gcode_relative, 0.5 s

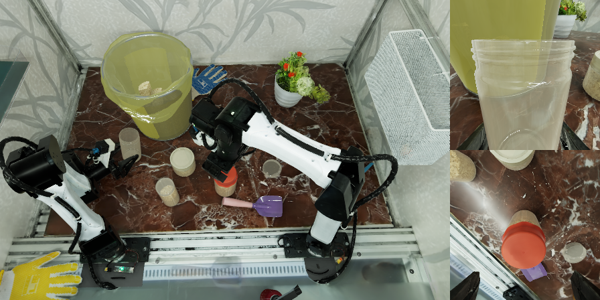R 198 -30 185, 5 6 -100, 81 -59 0, 91. L 316 297 47, 69 -71 -15, -72 -69 0, 66. Camera -127 -12 887, 46 -2 -89, -3 -100 1

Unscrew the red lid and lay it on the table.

T1 G91 G1 X-1.0 Y1.4 Z-43.2 A-3.4 B2.1 C0.2 S92.1
T2 G91 G1 X-7.5 Y-2.2 Z-1.2 A-2.6 B4.5 C-0.4 S90.9
